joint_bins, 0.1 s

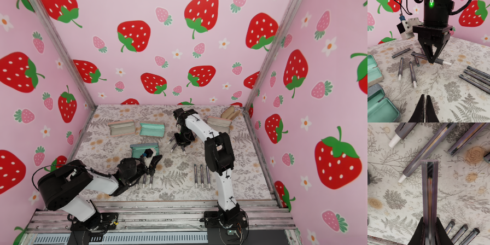R joints 28 122 105 -73 -6 11, 357 -104 86, -5 10 -99, 26 -96 -11, 14. L joints -47 92 19 62 2 1, 268 18 117, 66 -73 -19, -74 -67 -1, 3. Camera -148 -78 893, 65 -3 -76, -2 -100 3

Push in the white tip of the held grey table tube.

128 129 130 127 127 142 0 127 129 129 128 128 128 9
